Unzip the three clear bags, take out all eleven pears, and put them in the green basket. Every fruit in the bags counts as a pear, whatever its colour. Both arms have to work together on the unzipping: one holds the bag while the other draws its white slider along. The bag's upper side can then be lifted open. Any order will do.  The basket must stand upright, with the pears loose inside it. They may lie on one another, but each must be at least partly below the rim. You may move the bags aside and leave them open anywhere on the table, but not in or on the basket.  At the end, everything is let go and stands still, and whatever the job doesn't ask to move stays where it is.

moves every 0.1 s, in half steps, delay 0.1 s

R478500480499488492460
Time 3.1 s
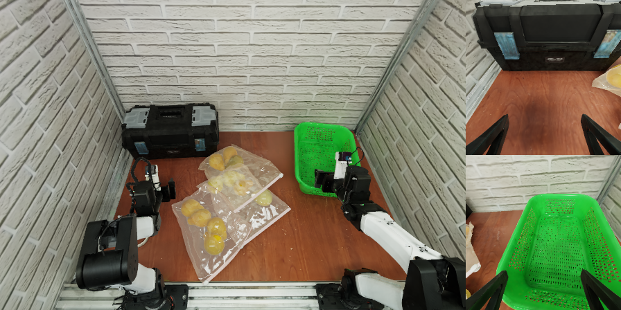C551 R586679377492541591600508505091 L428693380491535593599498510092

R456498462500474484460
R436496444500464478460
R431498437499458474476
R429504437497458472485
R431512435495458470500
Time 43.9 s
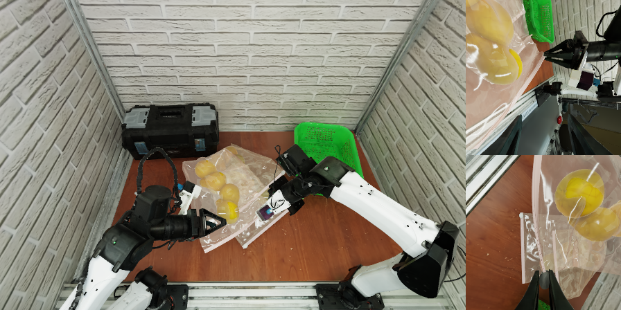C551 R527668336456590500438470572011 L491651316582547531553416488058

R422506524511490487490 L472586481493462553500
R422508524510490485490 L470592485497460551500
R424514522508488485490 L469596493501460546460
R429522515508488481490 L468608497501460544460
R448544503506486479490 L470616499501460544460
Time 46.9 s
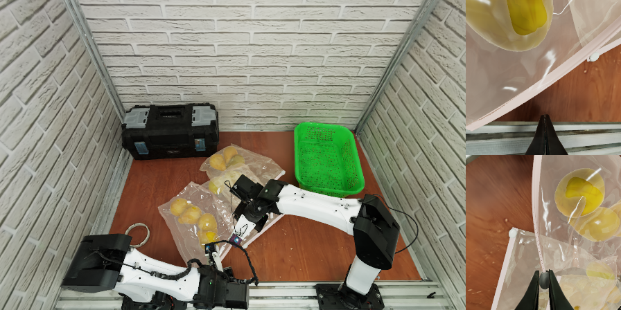C551 R511698333473596498417478552011 L493713300516586548594471520000

L452514517508500523500
L451514515508500521500
L457512513508502519500
L467508509506502516500
L481502506503500510500
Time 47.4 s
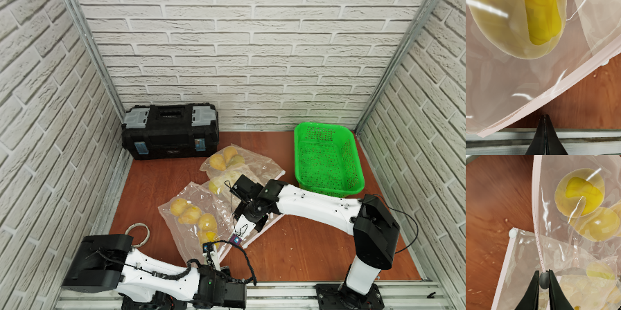C551 R511698333473596498417478552011 L488715301510585551596478518000

L492500503
hold
hold
hold
hold
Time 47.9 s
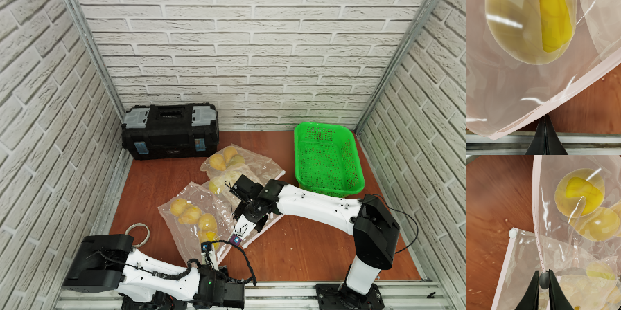C551 R511698333473596498417478552011 L487715302508585552596480518000

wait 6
L495500509
L486500518500502498500
L480500522
L474502523500506500500
L476502523500508500500
L476504523500508500500
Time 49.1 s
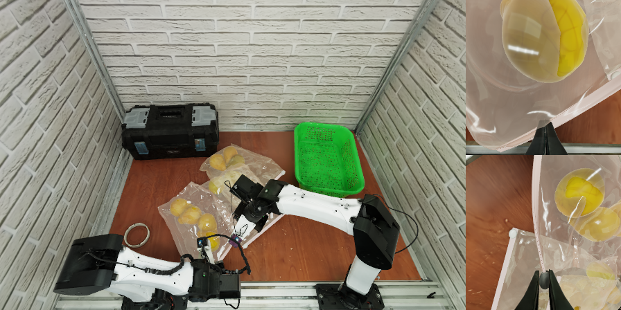C551 R511698333473596498417478552011 L483714307507585553596479521000

L485504512498510500500
R504502496 L490506503498510502500
R505502493 L489500493498508504500
R507502493 L485490490498506502500
R505502493 L478482486
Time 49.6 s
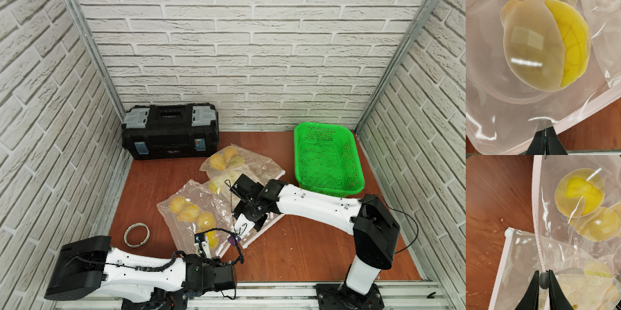C551 R510697334471596499418476553011 L482713309509584553596478519000

R505502493 L472476485
R505502493 L468470483499502506500
R503502494 L462464484499500508500
R502502496 L456458484499500508500
L452454485499498508500
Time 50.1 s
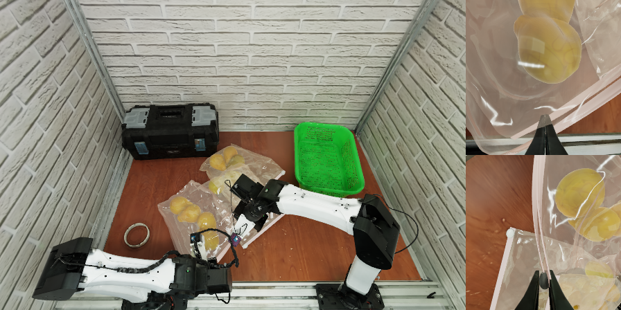C551 R510698334472596498418477553011 L479707306513584552596476516000

L459468490499498508500
L467486495499498510500
L474498499501498510500
L478500498501498508500
L478500498501498508500
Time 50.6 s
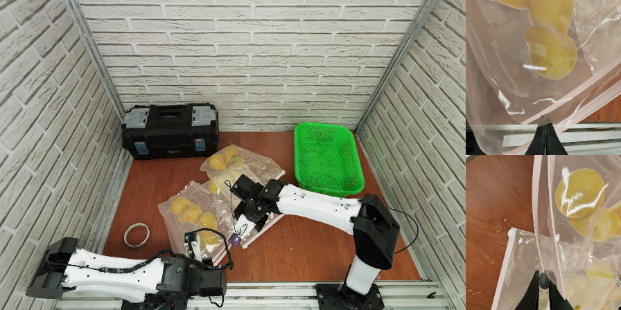C551 R511698334472596498418478553011 L477703305513585552595475516000

L478502500501498510500
L480502500501500510500
L482502502501500508500
L488500501
L492502501
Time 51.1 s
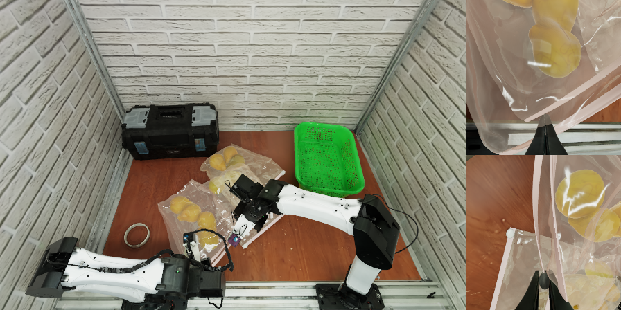C551 R510698334472596499418477553011 L475703305511585552596478517000

L494502501
R502500496
hold
hold
hold
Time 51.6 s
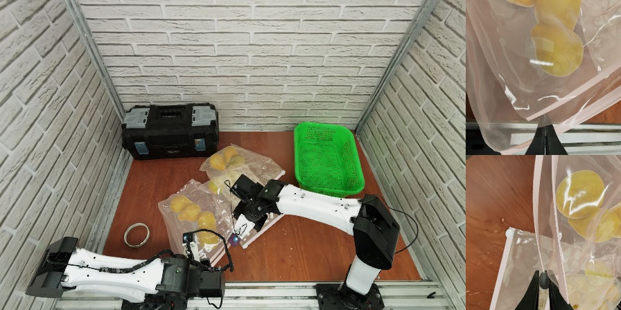C551 R510698334472596499418476553011 L474703305510585551596479517000

R502500498498498498514 L514500484507512509507
R502502496 L529500469514524517500
R502502498498500500521 L536498462520534520500
R495500513502506502510 L553490464519536510500
R501478512503514508505 L551486473519534504500
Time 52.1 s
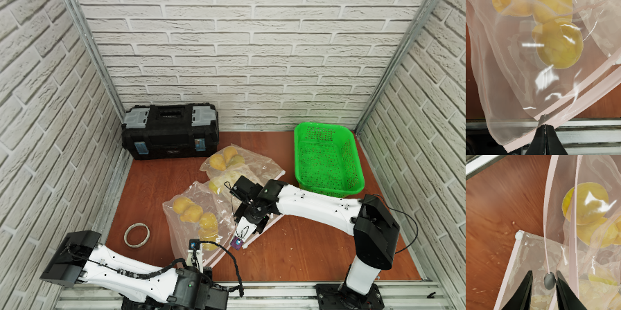C551 R511698331474596494415481549033 L475704300503581559600498498000

R509456507499520514500 L546486477517536504500
R510458499495530525500 L540490480517538508500
R509466489489536533500 L538492480515540510500
R505490485484542536500 L538492478515542512500
R493500487482544538500 L538494474516544514500
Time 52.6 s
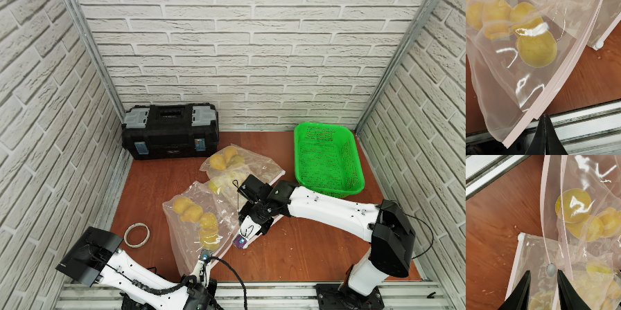C551 R514693327463593493424474560033 L478702298508573568596512475000

R481500490482546542500 L535494472516544514500
R475494495485548546500 L533496472516544516500
R468488497487548550500 L533496472516544516500
R464486500487548552500 L533496472516544518500
R460486502487548552500 L531498471514544519500
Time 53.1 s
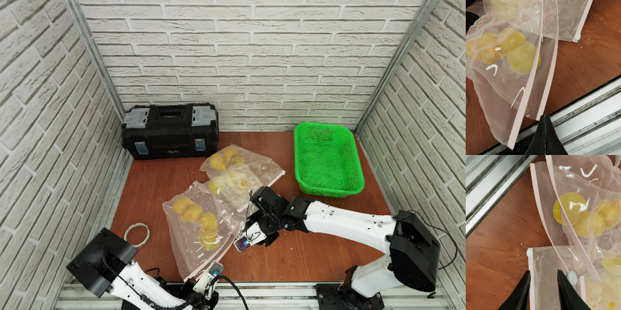C551 R514698322445583494447470579033 L481701294517564575583532454000

R454484501485546552500 L531498471514544521500
R452482501485546554500 L529498471514544521500
R452478501485548554500 L529500469516546520500
R454476503488548556500 L525500473509532513500
R452470507488550556500 L522502480503520506500
